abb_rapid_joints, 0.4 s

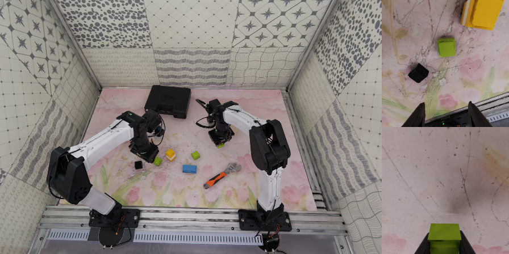R joints 26 114 87 -63 1 0, 332 -140 51, -1 -1 -100, 44 -90 0, 31. L joints -31 87 70 -75 -2 1, 217 180 119, -4 2 -100, -53 -85 0, 52. Camera -160 -33 898, 57 3 -82, 2 -100 -2
T_ROB_R: MoveAbsJ [26.3,113.7,86.6,-62.9,0.5,-0.1], vmax, fine, tool0;
T_ROB_R: g_MoveTo 30.8;
T_ROB_L: MoveAbsJ [-30.7,87.5,70.3,-74.9,-1.7,0.9], vmax, fine, tool0;
T_ROB_L: g_MoveTo 51.8;

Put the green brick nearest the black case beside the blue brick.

T_ROB_R: MoveAbsJ [36.7,116.3,98.8,-72.2,0.5,5.7], vmax, fine, tool0;
T_ROB_R: g_MoveTo 0.0;
T_ROB_L: g_MoveTo 52.1;
